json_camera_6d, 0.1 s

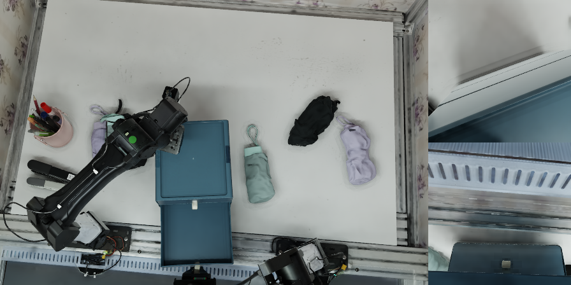R -43 331 1308, 2 -33 94, -100 2 3, 13. L -107 -23 1268, 21 -9 97, 95 25 -19, 3. Camera 1455, 0 -26 -97
{"right": {"position": [-0.043, 0.331, 1.308], "rotation": [0.030, 0.942, 0.334, -0.999, 0.021, 0.031], "gripper": 0.013}, "left": {"position": [-0.107, -0.023, 1.268], "rotation": [0.229, -0.964, -0.139, 0.950, 0.252, -0.186], "gripper": 0.003}}

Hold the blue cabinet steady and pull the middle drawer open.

{"right": {"position": [-0.045, 0.345, 1.301], "rotation": [0.029, 0.938, 0.345, -1.000, 0.030, 0.003], "gripper": 0.000}, "left": {"position": [-0.106, 0.000, 1.286], "rotation": [0.266, -0.964, -0.004, 0.943, 0.261, -0.208], "gripper": 0.002}}
